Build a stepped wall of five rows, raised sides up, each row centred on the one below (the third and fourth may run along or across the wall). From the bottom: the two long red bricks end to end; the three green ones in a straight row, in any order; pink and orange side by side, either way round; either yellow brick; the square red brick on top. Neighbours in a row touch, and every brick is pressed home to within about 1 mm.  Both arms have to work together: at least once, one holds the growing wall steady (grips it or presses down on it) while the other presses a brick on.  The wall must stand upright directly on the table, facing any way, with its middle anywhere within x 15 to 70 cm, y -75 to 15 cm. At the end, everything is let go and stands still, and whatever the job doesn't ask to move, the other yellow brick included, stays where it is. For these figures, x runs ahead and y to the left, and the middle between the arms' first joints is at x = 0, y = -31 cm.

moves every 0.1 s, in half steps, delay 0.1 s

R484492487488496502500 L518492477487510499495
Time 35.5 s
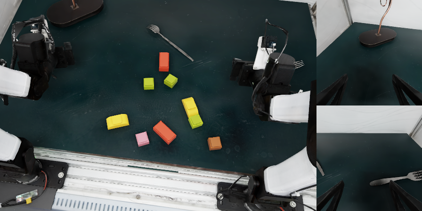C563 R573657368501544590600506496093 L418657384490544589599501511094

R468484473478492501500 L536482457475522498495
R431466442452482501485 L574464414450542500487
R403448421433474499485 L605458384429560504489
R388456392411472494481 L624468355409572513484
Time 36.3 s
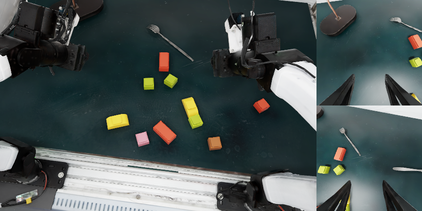C563 R542641352483584552597506522059 L449641358522584549590501457059

R470516369420488469500 L535508354425544542500
R505518402445498476500 L495510400452522531500
R521510437466504483500 L484504441472510520500
R520504463481504489500 L482498466484504511500
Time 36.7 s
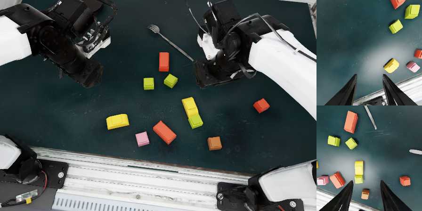C563 R537643338490597523596503527055 L455643342514597519581500441054

R514498478490504493500 L491494481491502505500
R510496487493502495500 L496492489
R508496491495502496500 L499490493
R507496494 L500490496
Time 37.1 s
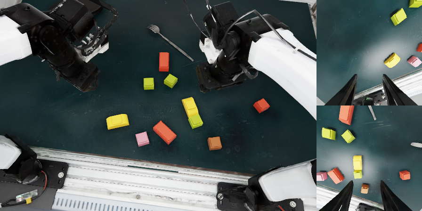C563 R538643336492598520596502526055 L454643340512598516580500441054

R503498497 L502494496
hold
hold
hold
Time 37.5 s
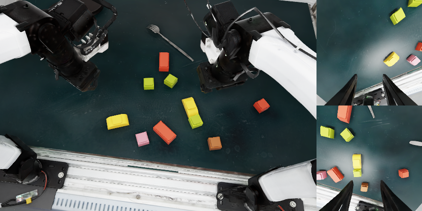C563 R538642335493598519597502526055 L454642340512598515580500440054

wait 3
R485508520502504501500
R470518539503508499500
R439536580504516500500
R415550611508522501500
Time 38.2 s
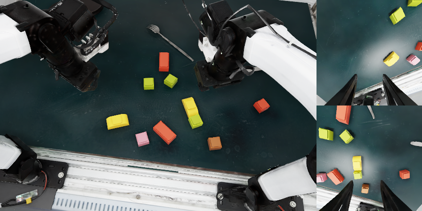C563 R535645339495598517597501523055 L454642339512598515580500440054

R402556636512528503500
R399558642514532504500
R402552641514534504500
R404550637514534504500
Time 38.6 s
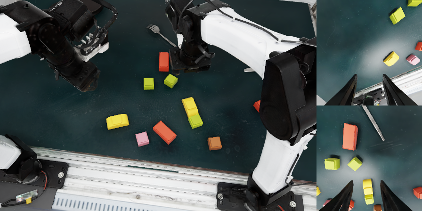C563 R518656361498598520599500511055 L454642339512598515580500440054

R426540605510530502500
R448532574506524501500
R480518531503516499500
R496506509501510498500
